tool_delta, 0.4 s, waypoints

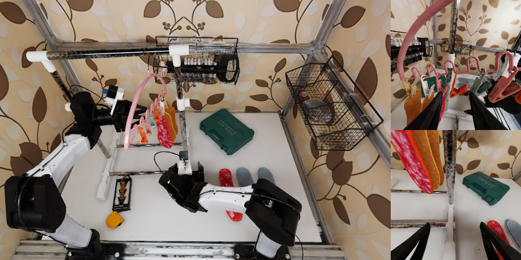R -34 740 422, 2 41 91, 100 -8 1, 87. L -183 511 493, 99 0 11, 11 -13 -99, 49. Camera 887, 0 77 64, 100 0 0

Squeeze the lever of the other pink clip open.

R543453514489533509501 L500486504500500490501
